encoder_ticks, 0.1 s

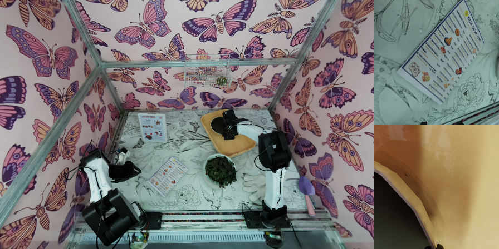R joints 16 123 90 -33 5 100, 486 -176 43, 42 4 -91, -90 -7 -42, 2. L joints 38 71 54 -81 35 26, 184 319 149, 26 -54 -80, 14 -80 59, 25. Camera -118 68 880, 64 1 -77, -1 -100 -1
2233,3442,3074,1676,2106,3191,2,2478,2856,2663,1123,2450,2348,25

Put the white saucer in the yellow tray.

2235,3464,3060,1689,2099,3177,20,2478,2856,2663,1123,2450,2348,26
